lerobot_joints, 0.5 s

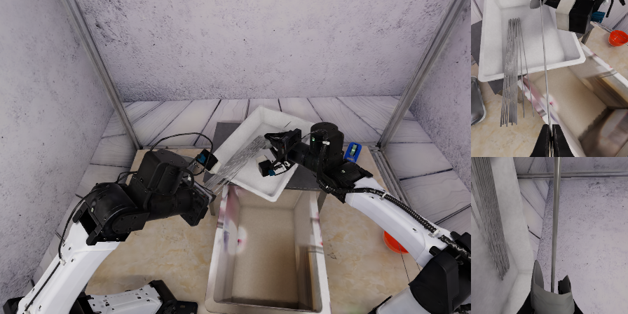R joints 35 91 83 -3 -16 -93, 393 13 367, 64 75 -18, 12 14 98, 21. L joints -40 59 92 -75 -1 -1, 184 153 373, 57 -47 -67, -63 -77 1, 3. Camera -150 43 883, 67 9 -74, 9 -100 -4
{"right_j1.pos": 34.6, "right_j2.pos": 91.0, "right_j3.pos": 82.7, "right_j4.pos": -3.1, "right_j5.pos": -16.2, "right_j6.pos": -92.7, "right_grip.pos": 22, "left_j1.pos": -40.2, "left_j2.pos": 59.2, "left_j3.pos": 92.3, "left_j4.pos": -74.9, "left_j5.pos": -0.6, "left_j6.pos": -1.1, "left_grip.pos": 3}

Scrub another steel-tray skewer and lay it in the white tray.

{"right_j1.pos": 47.5, "right_j2.pos": 86.9, "right_j3.pos": 79.7, "right_j4.pos": -2.9, "right_j5.pos": -3.8, "right_j6.pos": -89.9, "right_grip.pos": 19, "left_j1.pos": -40.1, "left_j2.pos": 58.8, "left_j3.pos": 91.1, "left_j4.pos": -72.4, "left_j5.pos": -0.8, "left_j6.pos": -0.8, "left_grip.pos": 0}
